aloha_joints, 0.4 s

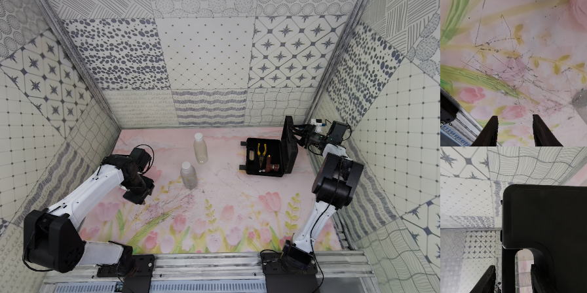R joints -29 117 85 2 -74 55, 505 -393 214, 67 73 -15, -4 -17 -98, 36. L joints -16 78 61 -71 -1 -79, 220 249 132, 1 -1 -100, 90 -43 1, 36. Camera -129 -58 879, 63 0 -77, -1 -100 -1
[-0.273, 1.370, 1.068, -1.236, -0.013, -1.387, 0.42, -0.505, 2.048, 1.476, 0.033, -1.288, 0.954, 0.42]

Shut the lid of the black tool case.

[-0.273, 1.370, 1.068, -1.236, -0.013, -1.387, 0.43, -0.490, 2.020, 1.470, 0.034, -1.253, 0.970, 0.43]
